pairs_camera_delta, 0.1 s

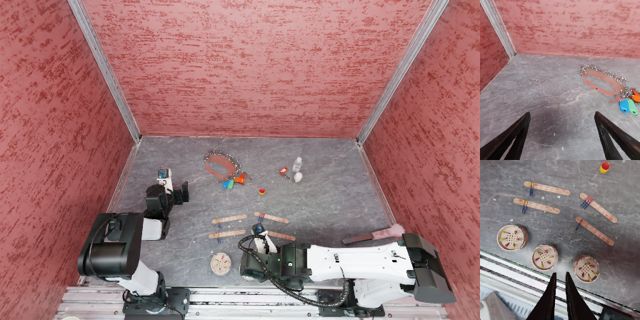R 74 307 737, -16 21 96, 92 -31 22, 13. L -261 96 928, 2 -48 87, 100 -3 -5, 92. Camera 882, 1 -63 -77

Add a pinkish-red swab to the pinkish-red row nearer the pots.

R: position x=-26 y=-1 z=+8 rotation rx=-2.2 ry=-6.4 rz=-11.6 grip=+1 | L: position x=+0 y=+0 z=+0
